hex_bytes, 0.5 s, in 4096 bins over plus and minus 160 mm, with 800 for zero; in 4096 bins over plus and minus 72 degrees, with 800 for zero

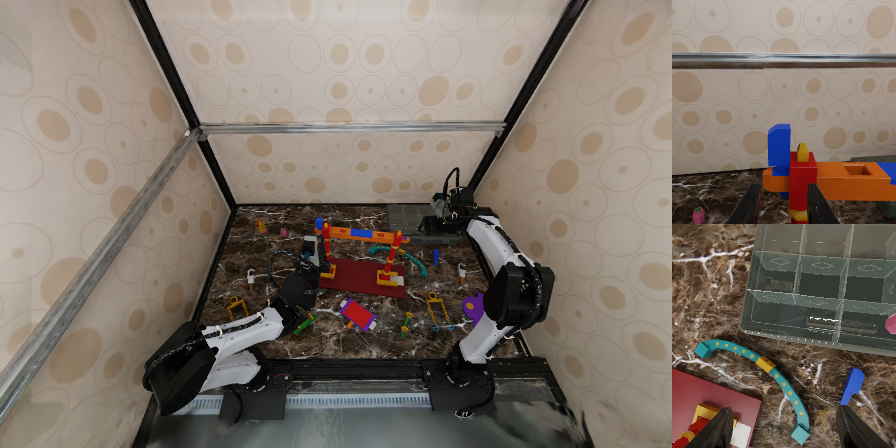R 350 705 574, -21 84 50, 98 17 13, 65. L -55 592 436, 14 -16 98, 99 0 -14, 28. Camera 897, 0 76 65, 100 0 0

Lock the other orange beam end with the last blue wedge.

4E2B74B126AA72790847A7FF7F9804800800800AF8
